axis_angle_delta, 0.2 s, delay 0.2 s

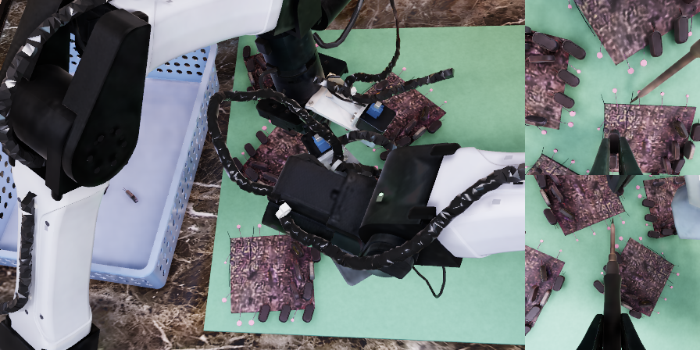R 175 -20 83, 47 4 -88, 49 -84 22, 15. L 320 46 46, -9 -16 -98, -85 53 -1, 9. Camera -121 -3 736, 48 14 -87, 7 -99 -12

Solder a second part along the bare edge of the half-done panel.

right position: 0.7 0.2 0.6; rotation: 0.27 -0.91 -0.30 2.8; gripper: 0.0
left position: 0.2 0.2 -0.8; rotation: 0.44 -0.19 -0.88 2.0; gripper: 0.6
